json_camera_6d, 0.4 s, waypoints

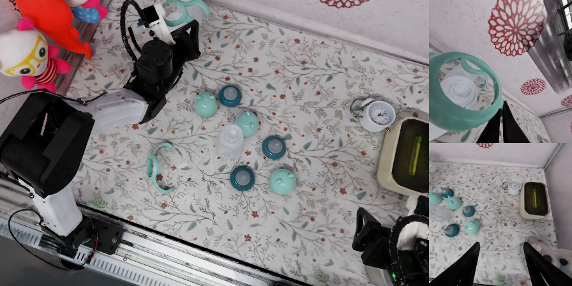R 314 143 515, 15 -49 86, 97 22 -4, 71. L -53 -291 682, 41 -85 32, 67 5 -74, 6. Camera 762, 1 -23 -97
{"right": {"position": [0.314, 0.143, 0.515], "rotation": [0.168, -0.845, -0.507, 0.975, 0.219, -0.043], "gripper": 0.071}, "left": {"position": [-0.053, -0.291, 0.682], "rotation": [-0.617, -0.519, -0.592, 0.671, 0.046, -0.740], "gripper": 0.006}}

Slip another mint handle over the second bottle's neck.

{"right": {"position": [0.314, 0.143, 0.515], "rotation": [0.169, -0.844, -0.508, 0.975, 0.220, -0.042], "gripper": 0.072}, "left": {"position": [-0.049, -0.294, 0.710], "rotation": [-0.602, -0.515, -0.610, 0.686, 0.057, -0.725], "gripper": 0.000}}
